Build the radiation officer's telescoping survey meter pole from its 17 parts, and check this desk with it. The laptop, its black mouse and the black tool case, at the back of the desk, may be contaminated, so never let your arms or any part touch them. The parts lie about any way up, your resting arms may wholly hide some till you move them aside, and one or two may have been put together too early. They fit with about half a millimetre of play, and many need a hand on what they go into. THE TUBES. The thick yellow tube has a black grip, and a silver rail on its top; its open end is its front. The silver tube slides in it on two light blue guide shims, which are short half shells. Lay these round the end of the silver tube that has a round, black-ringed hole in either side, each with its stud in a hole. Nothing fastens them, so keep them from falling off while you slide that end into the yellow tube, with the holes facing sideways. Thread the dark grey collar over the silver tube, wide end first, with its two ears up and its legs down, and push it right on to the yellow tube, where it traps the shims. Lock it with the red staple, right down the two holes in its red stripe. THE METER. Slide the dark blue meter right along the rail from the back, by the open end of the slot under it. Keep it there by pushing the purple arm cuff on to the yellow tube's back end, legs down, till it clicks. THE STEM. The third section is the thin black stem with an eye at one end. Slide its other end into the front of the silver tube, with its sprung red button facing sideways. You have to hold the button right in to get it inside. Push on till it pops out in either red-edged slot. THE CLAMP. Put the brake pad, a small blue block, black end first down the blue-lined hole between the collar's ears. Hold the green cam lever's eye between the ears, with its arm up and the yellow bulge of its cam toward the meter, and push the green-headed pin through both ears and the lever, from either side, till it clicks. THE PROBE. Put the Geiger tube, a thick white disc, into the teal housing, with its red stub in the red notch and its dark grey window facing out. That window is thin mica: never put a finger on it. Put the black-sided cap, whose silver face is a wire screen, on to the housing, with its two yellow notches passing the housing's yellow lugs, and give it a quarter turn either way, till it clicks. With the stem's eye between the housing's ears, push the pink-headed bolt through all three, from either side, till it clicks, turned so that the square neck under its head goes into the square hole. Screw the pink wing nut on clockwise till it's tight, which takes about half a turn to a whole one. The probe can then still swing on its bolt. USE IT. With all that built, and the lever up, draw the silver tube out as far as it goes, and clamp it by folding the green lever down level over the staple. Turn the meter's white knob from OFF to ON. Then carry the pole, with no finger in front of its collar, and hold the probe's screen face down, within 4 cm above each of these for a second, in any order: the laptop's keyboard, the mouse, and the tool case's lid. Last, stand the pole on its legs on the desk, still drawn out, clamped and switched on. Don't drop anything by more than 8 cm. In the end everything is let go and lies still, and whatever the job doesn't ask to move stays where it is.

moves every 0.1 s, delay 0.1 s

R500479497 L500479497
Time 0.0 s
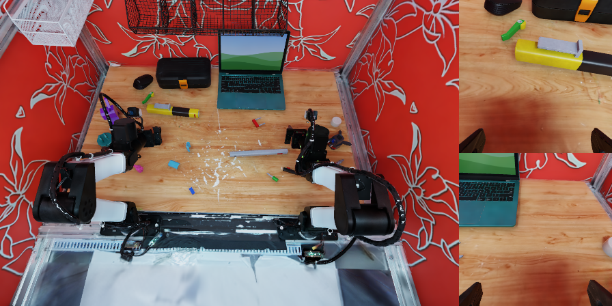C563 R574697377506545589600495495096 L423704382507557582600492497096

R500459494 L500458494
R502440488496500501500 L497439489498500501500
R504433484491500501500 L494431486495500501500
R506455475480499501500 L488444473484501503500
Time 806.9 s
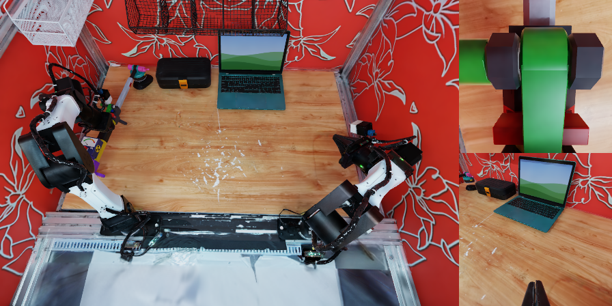C563 R588669351451531582586500551000 L388698378508595531597499478033

hold
hold
hold
hold
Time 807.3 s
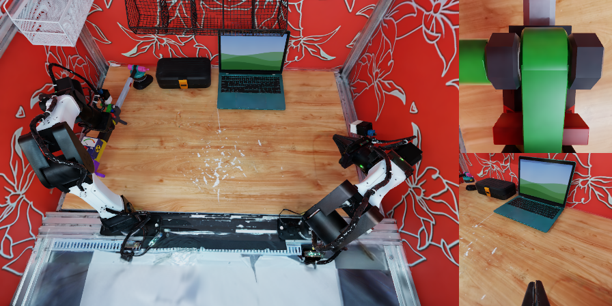C563 R588669351451531582586500551000 L388698378508595531597499478033

hold
hold
hold
hold
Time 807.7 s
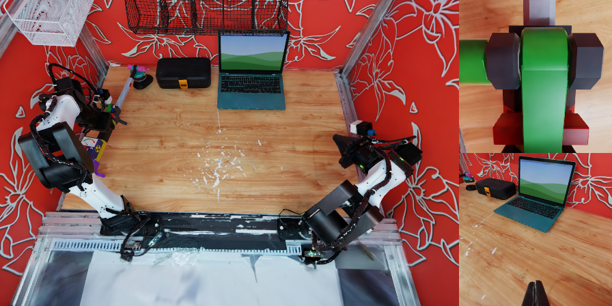C563 R588669351451531582586500551000 L388698378508595531597499478033

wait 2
L500496501503500500490
L501492502506501499490
L502488503509501499490
L503484503511501498490
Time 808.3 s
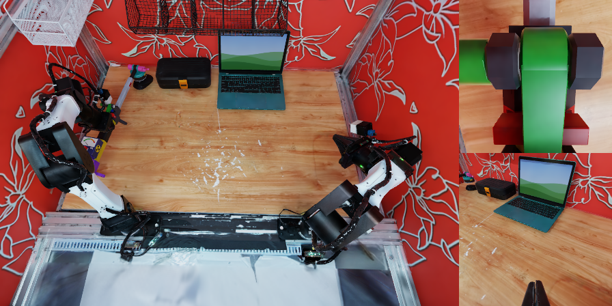C563 R588669351451531582586500551000 L388698379508595531597499478033

L512482498511505499490
L519481492510509499490
L528485485506514500490
L533489481503517500490
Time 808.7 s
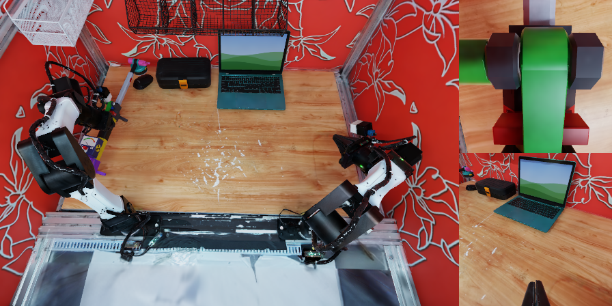C563 R588669351451531582586500551000 L391694379510592538597501474033

L539493478501520500490
L542497475499521499490
L542499474498521499490
L541500474498521500490
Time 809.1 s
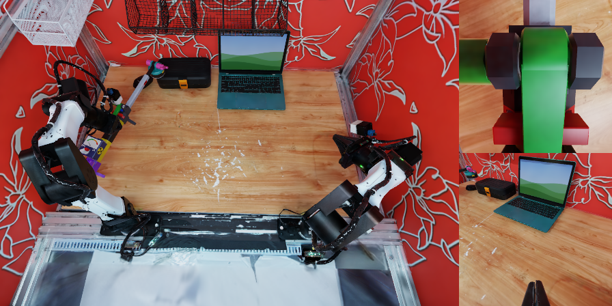C563 R588669351451531582586500551000 L400691374514592536590503457033

L541502475498522500490
L542504476497522500490
L542507477497522500490
L542510477497522500490
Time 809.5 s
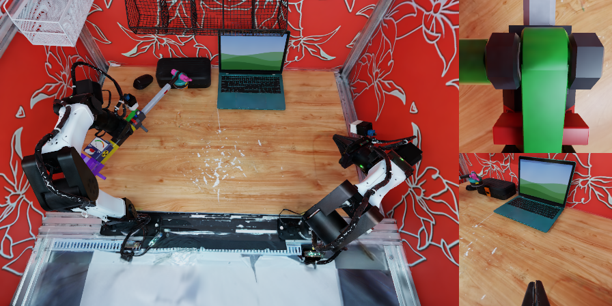C563 R588669351451531582586500551000 L412691369520593530579504438033

L541512477496522500490
L540513478496522500490
L539514479496522500490
L538516479496521501490
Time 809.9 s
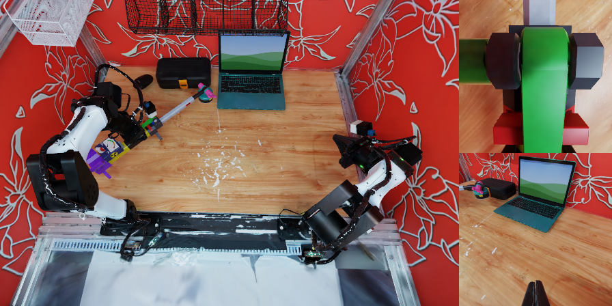C563 R588669351451531582586500551000 L425693365524594523562503422033

L536517479495520501490
L532517481495519501490
L522515484495514501490
L515519486495511501490
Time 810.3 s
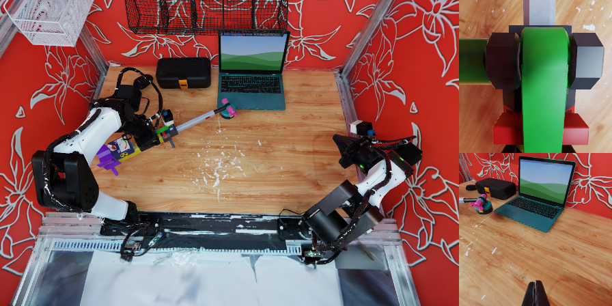C563 R588669351451531582586500551000 L438695362527595516543503410033

L511521487495508501490
L510522488495507501490
L508521488495506501490
L503520488495504501490
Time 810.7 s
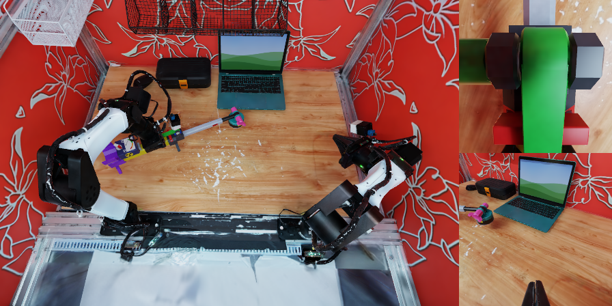C563 R588669351451531582586500551000 L442698360528595513535502406033

L500520489496502501490
L498520489496501501490
L498521489496501501490
L498521489496501501490
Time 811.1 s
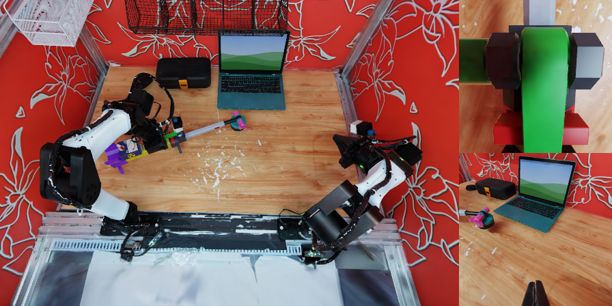C563 R588669351451531582586500551000 L443701360528595512534502406033

L498518489496501501490
L498515489496501501490
L498513489496501501490
L498512489496501501490
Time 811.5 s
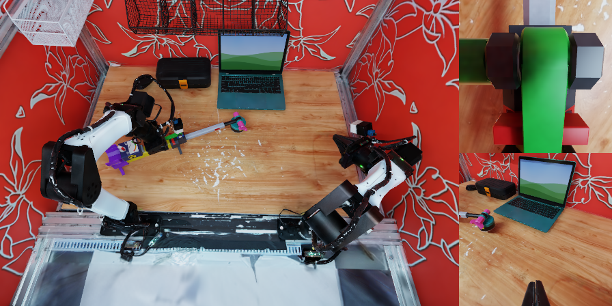C563 R588669351451531582586500551000 L443703360528595512534502406033

L498510489495501501490
L499507492496500501490
L499503495
L499501496
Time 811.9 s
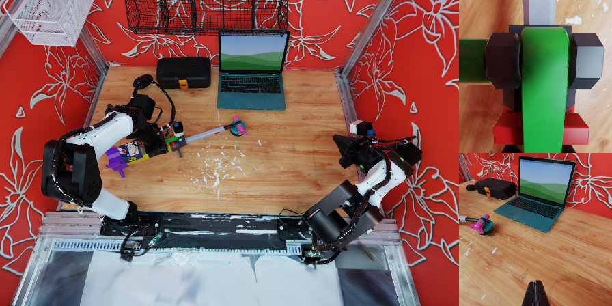C563 R588669351451531582586500551000 L443706358528596510533500406033

L499501497
L499500497
L499500498
hold
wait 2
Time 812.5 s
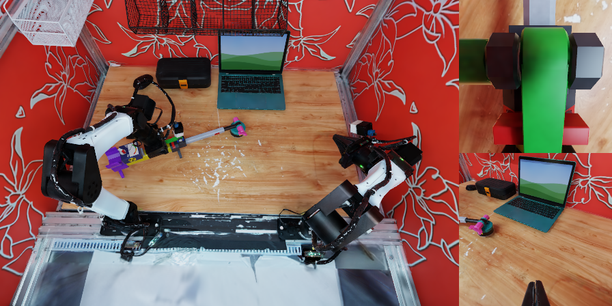C563 R588669351451531582586500551000 L443706358527596509533499406033

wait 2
L501503500501500499490
L502506500
L502506500
L503506503
L504506505503501498490
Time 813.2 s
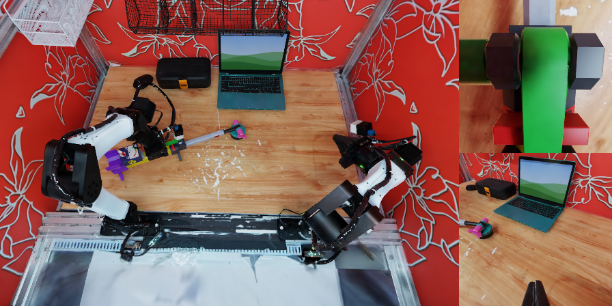C563 R588669351451531582586500551000 L442708356527596507533498406033

L504507504
L504505503
L504504503
L504504503
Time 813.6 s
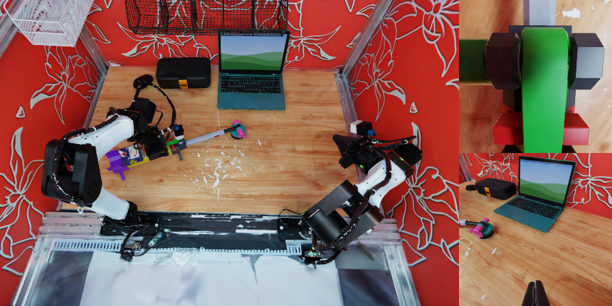C563 R588669351451531582586500551000 L443708357527596509533499406033

L503504503
L503504503
L503504503
L503504503
L503504502
L503503502
L503503502
L503502502
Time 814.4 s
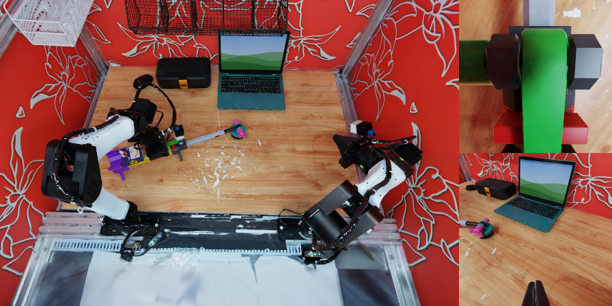C563 R588669351451531582586500551000 L443709357527596509533500405033

L502501502
L502501502
L502501502
L502501502
L502501502
L502501502
L502501502
L502501502
L502501502
L502501502500501499517
L502501502500501499517
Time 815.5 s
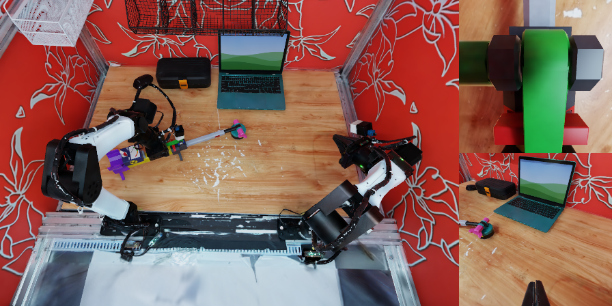C563 R588669351451531582586500551000 L443709357528596509532500405034

L500501500499500500513
L495500492497499503500
L494499490496499503500
L494499491496499503500
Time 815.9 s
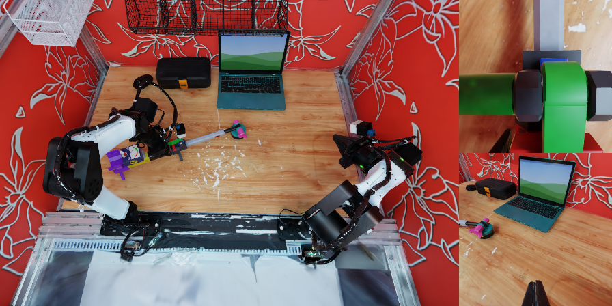C563 R588669351451531582586500551000 L445710360532594512531502405048

L492488491497499503500
L491477492498499503500
L490465495
L489459498
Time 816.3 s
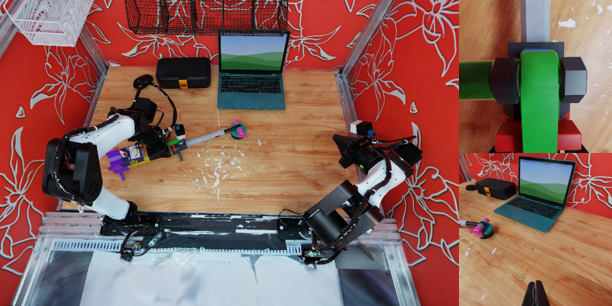C563 R588669351451531582586500551000 L445707358531595509531499405048

L482460494
L476463490498499503500
L471465485497499503500
L468465483497500503500
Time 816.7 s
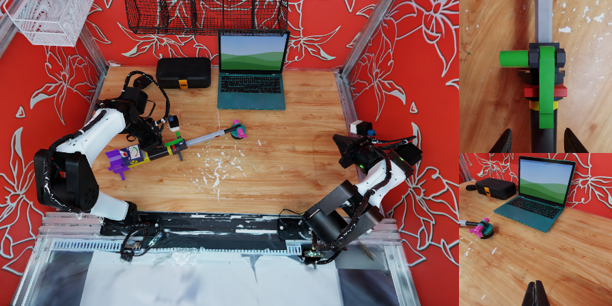C563 R588669351451531582586500551000 L441695358531594512532501405048

L467465482497501502500
L467464481497502502500
L479475484497502501500
L490485485497503501500
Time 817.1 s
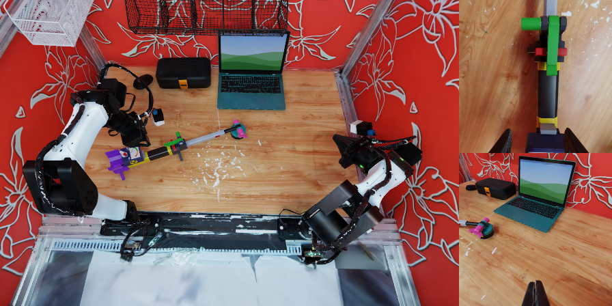C563 R588669351451531582586500551000 L430685357529595512534502406048

L498494487497503500500
L499496491
L499495495
L499495496
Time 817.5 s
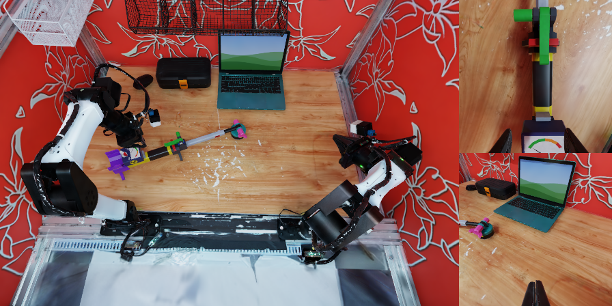C563 R588669351451531582586500551000 L429683354529595509531499405048

L499495497
L499495499
L499497500
hold
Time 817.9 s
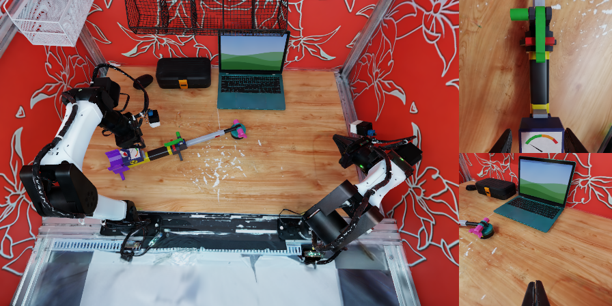C563 R588669351451531582586500551000 L429682353529595509531499405048

hold
hold
hold
hold
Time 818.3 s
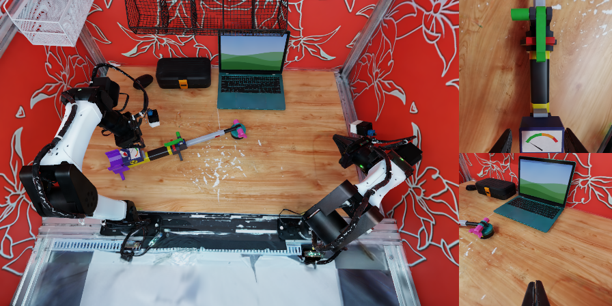C563 R588669351451531582586500551000 L428682353529595509531499405048

hold
hold
hold
hold
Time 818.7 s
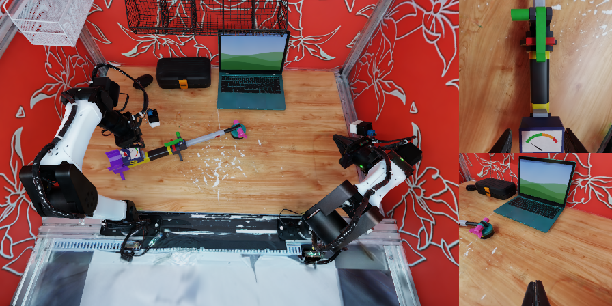C563 R588669351451531582586500551000 L429682353529595509531499405048

hold
hold
hold
hold
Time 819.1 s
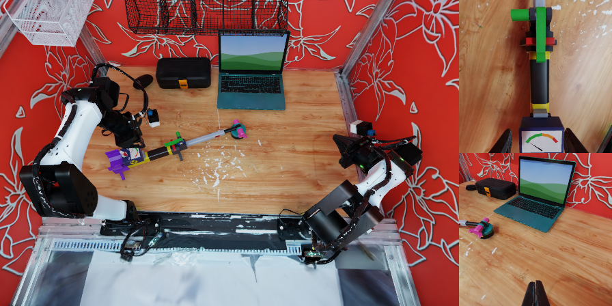C563 R588669351451531582586500551000 L429682353529595509531499405048

done
